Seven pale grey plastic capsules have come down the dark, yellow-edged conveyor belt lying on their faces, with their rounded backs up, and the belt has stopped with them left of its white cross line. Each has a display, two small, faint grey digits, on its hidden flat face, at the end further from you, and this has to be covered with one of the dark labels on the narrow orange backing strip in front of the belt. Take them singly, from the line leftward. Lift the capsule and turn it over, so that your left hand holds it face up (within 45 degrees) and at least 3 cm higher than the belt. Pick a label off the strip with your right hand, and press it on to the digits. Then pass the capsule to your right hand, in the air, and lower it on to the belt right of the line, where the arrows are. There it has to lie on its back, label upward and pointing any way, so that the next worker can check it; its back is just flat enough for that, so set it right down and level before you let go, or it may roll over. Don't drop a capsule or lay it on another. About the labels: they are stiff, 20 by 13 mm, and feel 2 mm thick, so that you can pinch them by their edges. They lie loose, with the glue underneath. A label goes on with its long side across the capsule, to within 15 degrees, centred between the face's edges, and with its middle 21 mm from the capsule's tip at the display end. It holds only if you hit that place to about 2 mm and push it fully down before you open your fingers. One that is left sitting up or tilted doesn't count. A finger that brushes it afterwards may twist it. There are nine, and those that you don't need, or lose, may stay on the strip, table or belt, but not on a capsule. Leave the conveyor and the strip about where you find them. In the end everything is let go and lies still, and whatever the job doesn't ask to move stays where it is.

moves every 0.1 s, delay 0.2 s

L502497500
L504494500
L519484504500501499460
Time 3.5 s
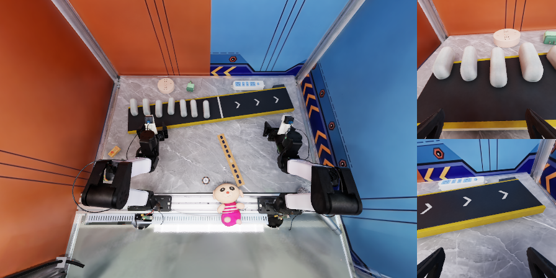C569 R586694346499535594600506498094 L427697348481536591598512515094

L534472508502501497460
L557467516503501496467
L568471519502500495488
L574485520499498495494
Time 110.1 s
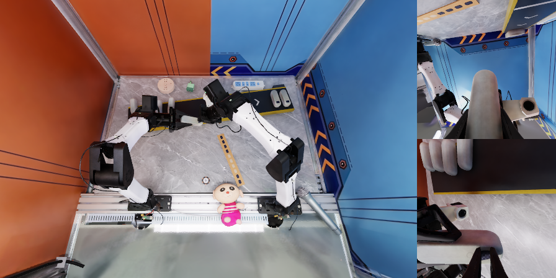C569 R491673339445582514583554512010 L482671337598518506497486599034

R499499497499499499490 L500500497
R499500497 L500500497
R499500497499499499504 L500499497
R499500497 L500500497
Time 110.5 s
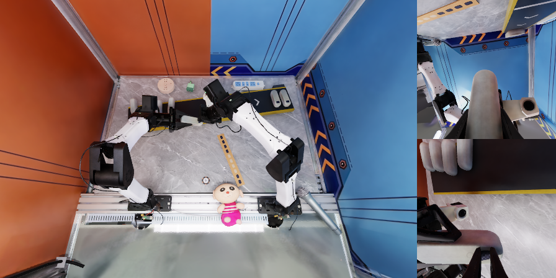C569 R491673339445582514583554511010 L482671337598518506497486599034

R499500497 L500500497
R499500497499499499490 L500499497
R498500497 L500499498
R498500498499499500504
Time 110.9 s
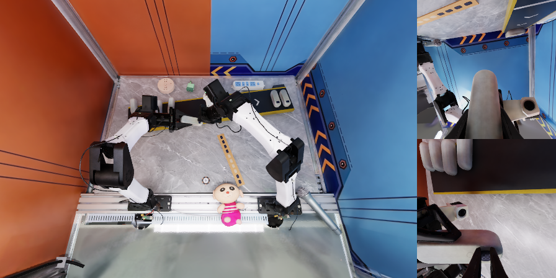C569 R491673339445583514584554511010 L482671337598519506497485599034

R497501498
R497502499
R497503500500499500490
R497502500
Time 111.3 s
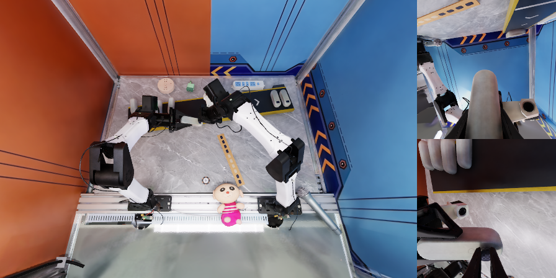C569 R491672338446583513584553511010 L482672337598519505497486599034

R497502500500499500504
R498502500
hold
R500498500500500501490
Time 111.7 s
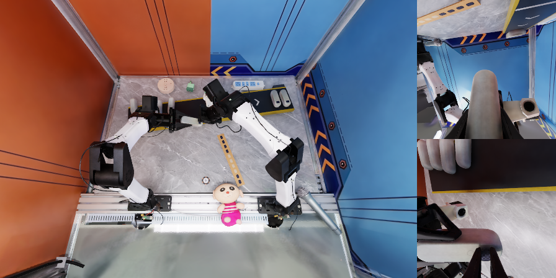C569 R491673339446583513584553511010 L482672336598518505497486599034

hold
R500498500500500501504
hold
hold
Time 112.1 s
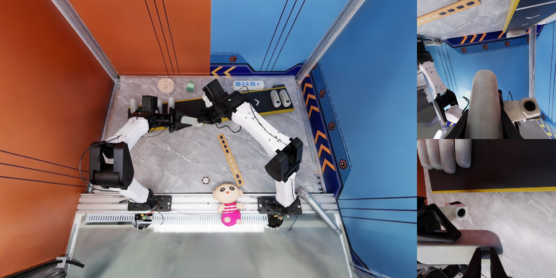C569 R491673339446583513584553511010 L482672336598518505497486599034

R500498500500500501490
hold
R500499500500500501504
R500499500
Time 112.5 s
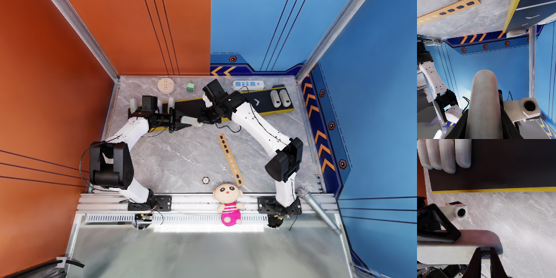C569 R491673339446583513584553511010 L482672336598518505497486599034

R500499500500500501528
R499499499500500501527
R501499500500500500518
R503501500
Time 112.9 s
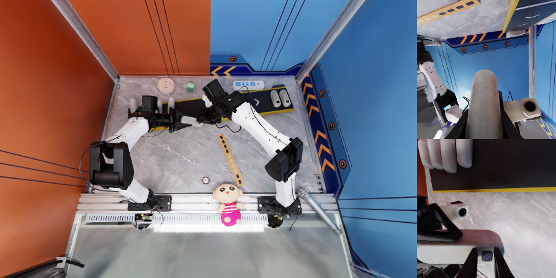C569 R490673338444582512583555512036 L482671337598518505497485599034

R503501500
R503501500
R504499500
R506496500
R511489498
R515482497
R516480497502499499500
R514477497505497500500
R511477500514488502500
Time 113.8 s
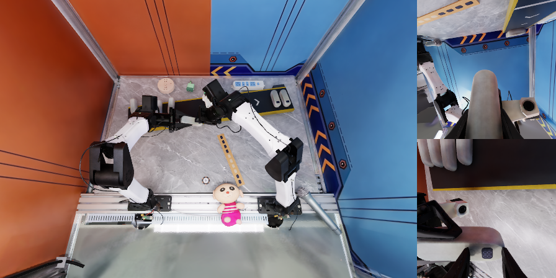C569 R491673337446583510584553512036 L482671337598518505497485599034

R508482501522479502500
R505488502532467502515
R501489506541458504515
R497487508547452505509
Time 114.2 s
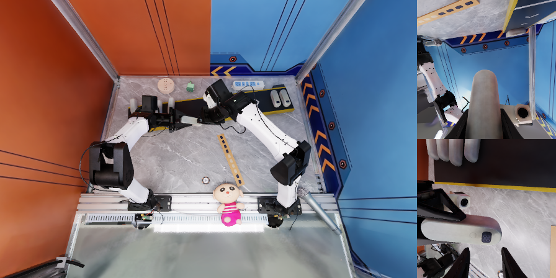C569 R494670335443581512580551532043 L482671337598518505497485599034

R494484509551448507500
R490481508554447508500
R488481505554446508500
R488481504549451508500
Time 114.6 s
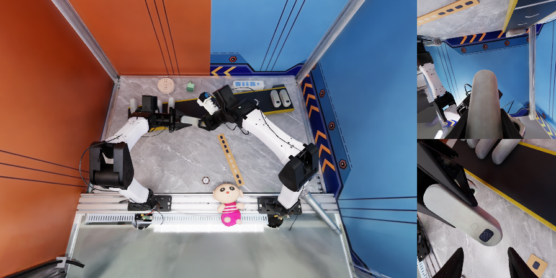C569 R494672336432572512544527586051 L482671337598518505497485599034

R489480503545455507500
R493483503533467506500
R496489502523478504500
R498493502513487503500
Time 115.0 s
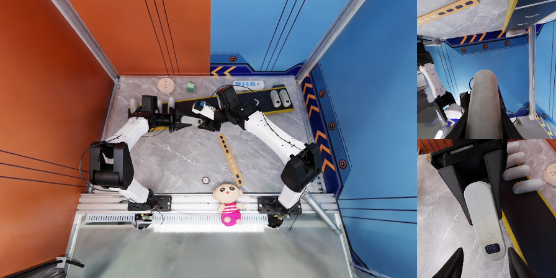C569 R491669336424564509507495600051 L482671337598518505497485599034

R499495502507493502500
R501497503503496502500
R501497503
R501497504
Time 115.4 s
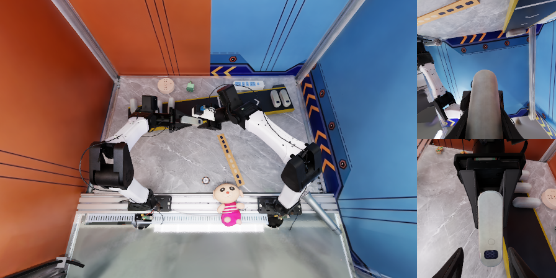C569 R490668336422562507497484599051 L482671337598518505497486599034

R501498504
R500499503
R499499502
R499499502
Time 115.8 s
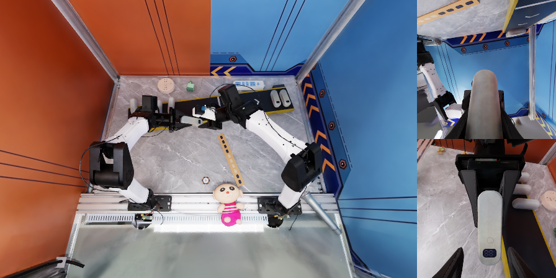C569 R491668336421561506496484599051 L482671337598518505497485599034

R499500502
R499500502
R500502501
R500502501
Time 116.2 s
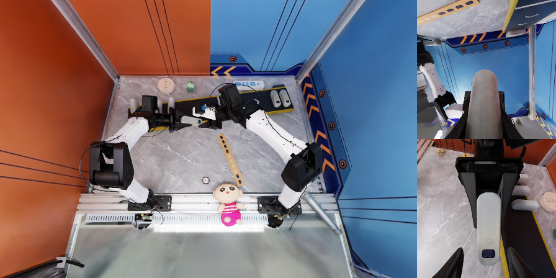C569 R491667337420560507496483599051 L482671337598518505497485599034

hold
hold
hold
hold
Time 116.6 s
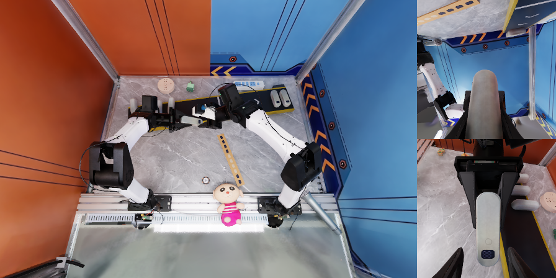C569 R491667337420560506496484599051 L482671337598518505497485599034

hold
R499502501
R498504502
R493512504
R489519506
R486521506
R486521505
R489514501
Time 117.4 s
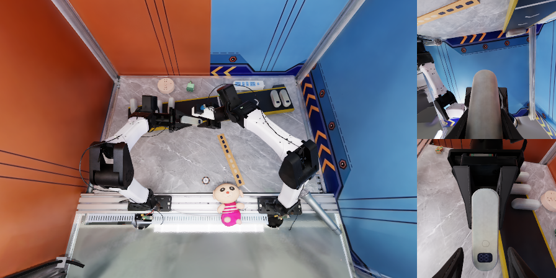C569 R489672339420560506496484599051 L482671337598518505497485599034

R492509498
R496505498
R498506498
R499507497
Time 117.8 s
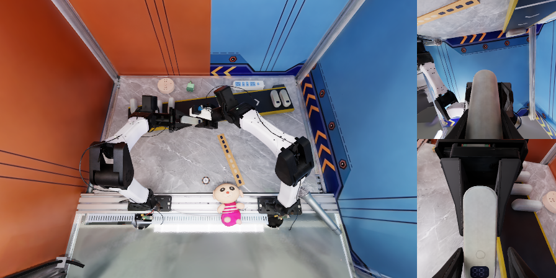C569 R487674340420559506495483598051 L482671337598518505497485599034

R499507497
R499508496499501498463
R500507497499501498463
R500503500501501499478
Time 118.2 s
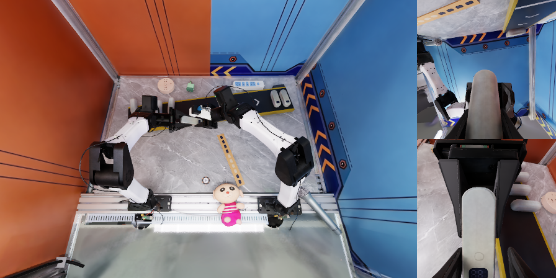C569 R486675339420560506495484599035 L482671337598519506497485599034

R501502502501502499481
R501502501501502499481
R501501501501501499481
L501499498
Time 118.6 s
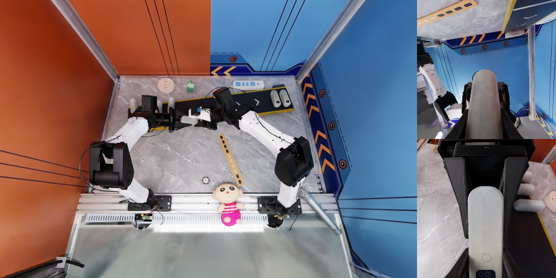C569 R486675339420559506496484599034 L482672337598519506497484599034

L501499498
L501499498
L501499498
L501499498
L501499498
L501499498
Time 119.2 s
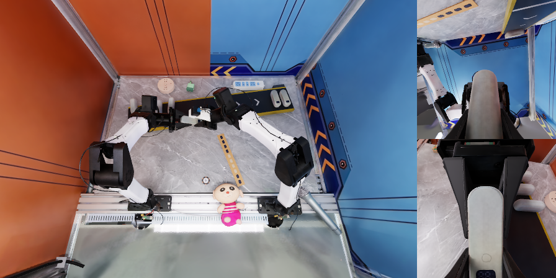C569 R486675339420559506496484599034 L482672337598519506497484599034

L501499498
L501499498
hold
hold
hold
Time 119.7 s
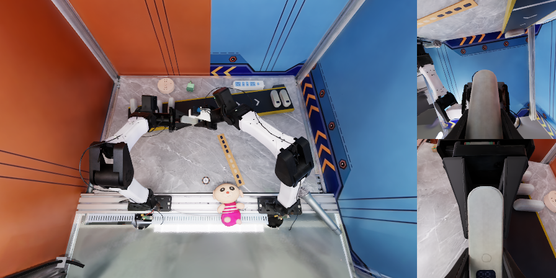C569 R486675339420560507496484599034 L482672337598519506497484599034

hold
L500500499499500500518
L500500499499500500518
R508501500 L500500499500500500515
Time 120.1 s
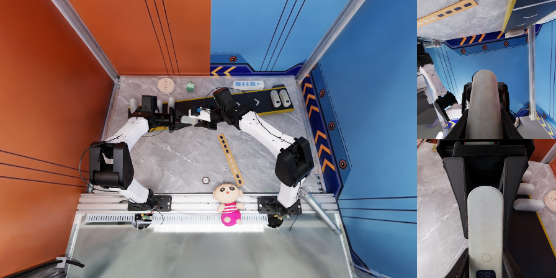C569 R486676340422562508497483599034 L483670336599517504498486599043

R511493498499497504490 L496508505502497504500
R521489498499497505490 L495512508502496505500
R530483499500496507490 L495512508502496506500
R539476503500499507490 L496512507503496506500
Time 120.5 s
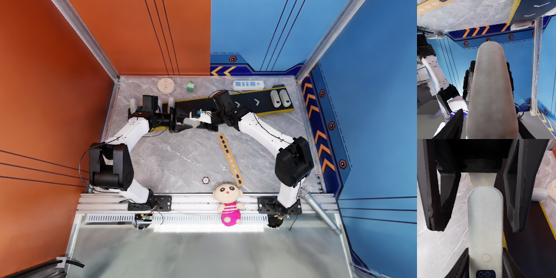C569 R492683340426567509499486599034 L484668335599514502500487599051

R542467505501501508490 L497511506504496506500
R550465513498510507490 L497510506513496510500
R560468519494518505490 L498507505523495514500
R569476527489529502490 L498503504539495522500
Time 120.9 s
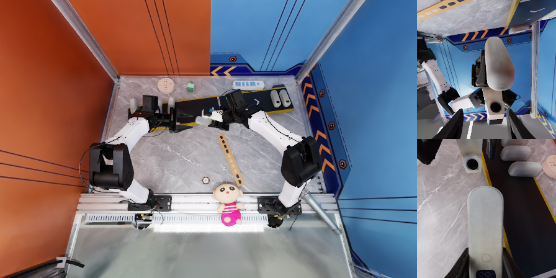C569 R507683344429569514508487599034 L483671336598519505498484599051

R575482532485537499490 L498499504552495529500
R577487534483542497490 L493499513561497536500
R576487537483544496490 L487502521565498541500
R575486543485546496490 L475508535565498546500
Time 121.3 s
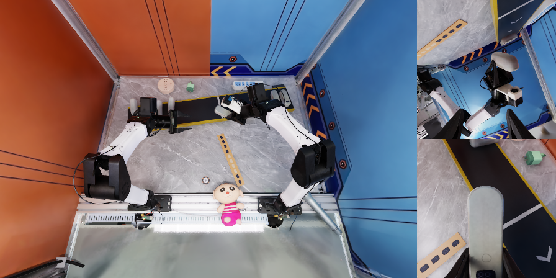C569 R532683354444577528542498591034 L482672335591537520503446584051

R576495545484547496490 L466512543564498549500
R578508542481548495490 L460512550561498552492
R579515539480548495490 L457509553560499555492
R574517536483543496490 L457507554557499558495
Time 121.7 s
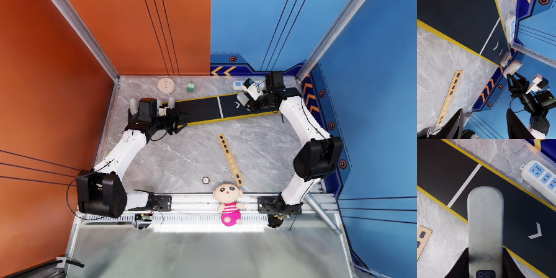C569 R557681369470587539580501560034 L474677344569554547535417544048

R568518531485537497490 L457504555555498560500
R549517520490525500490 L457507555550496562500
R531515511493516502490 L457510555546494563500
R512508501495508504490 L459514552538492558500
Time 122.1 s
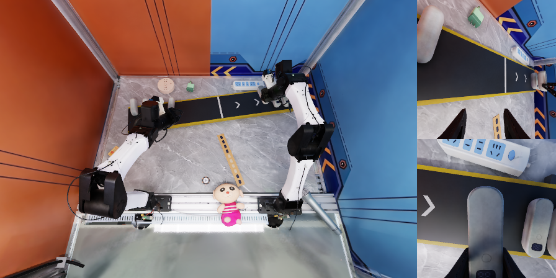C569 R580689383494594534597497524034 L462684356539556573578438506044

R500498502499503505490 L461511549534490552500
R494492505502501506490 L468504542528492538500
R494491505503500506490 L474499534522493526500
R493491505503500506490 L483489524517495515500
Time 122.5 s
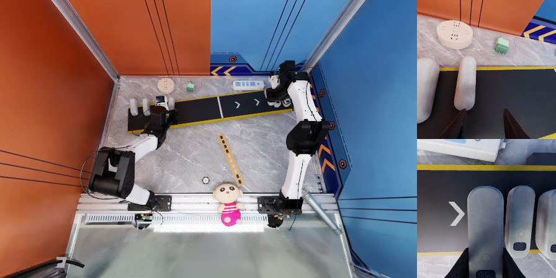C569 R586693382498596529599497517034 L450697368508550586599485499044

R493491506503500506490 L490485517514497508500
R494491505503500506490 L494483512511498504500
R495494505503499505490 L496487510509498502500
R496499502501499503490 L496491507506498501500
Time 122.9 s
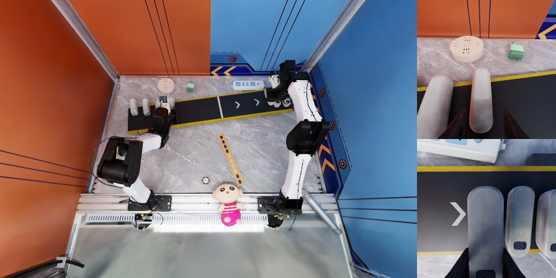C569 R585691383496595531599499516034 L448696372502542591600497499044

R497501501 L496493506505498501500
L496494506505498501500
L496494506505498500500
L497495505504498500500
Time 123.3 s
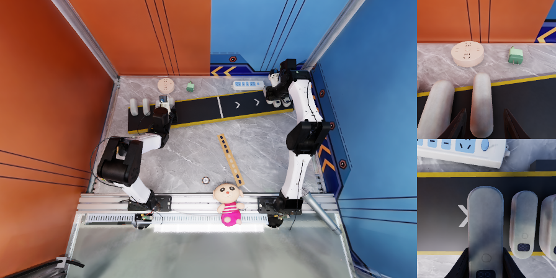C569 R583690383493595531598502517034 L447695373501540592600498499044

L498496504503498500500
L499496502
L500498502
R501501499
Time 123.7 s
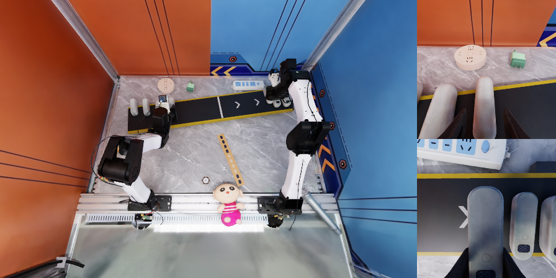C569 R583690383493595532598502517034 L446694374499537593600499501044

R501501499
hold
hold
hold
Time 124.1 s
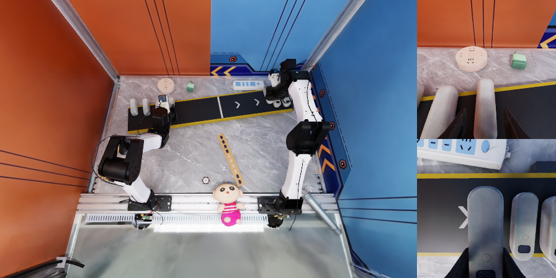C569 R583691383493595531598502517034 L446694374499536593600499502044

R502501499
R503502498
R503507498499501499490 L501503503
R503509499 L500507505
R504513501 L500515509
R503516502 L500519512
R503515503503501499490 L500521515
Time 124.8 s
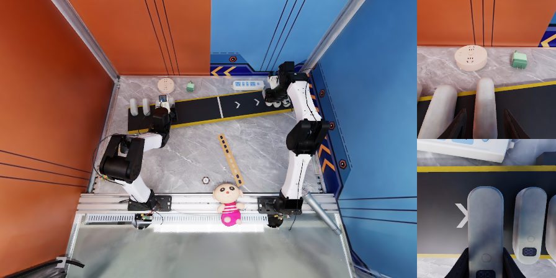C569 R583698381493596527598502517034 L446698376499538592600499502044

R503510506505501499490 L499519517
R503503507506501499490 L499512515503501499500
R503505504504501499490 L500506512504501499500
R503504502 L500499507504502499500
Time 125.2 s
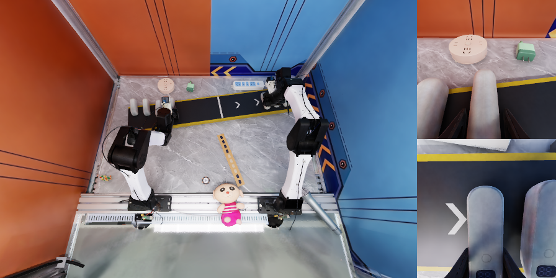C569 R583702382493595529598502517034 L446707379498540592600500502044

R503504501 L501496505503502499500
R503504500 L501496503
R503504499 L501497502
R503504498 L501497501
